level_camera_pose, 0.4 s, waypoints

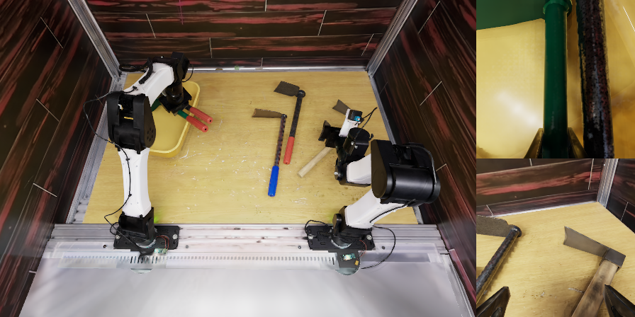R 344 740 536, 10 29 95, 99 9 -13, 89. L -250 765 632, -17 98 13, 75 4 66, 22. Camera 829, -2 88 48, 100 2 0
R586685384510529595599509487089 L438691408483598513575504566022

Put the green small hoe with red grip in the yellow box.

L436691410483597515574502567000
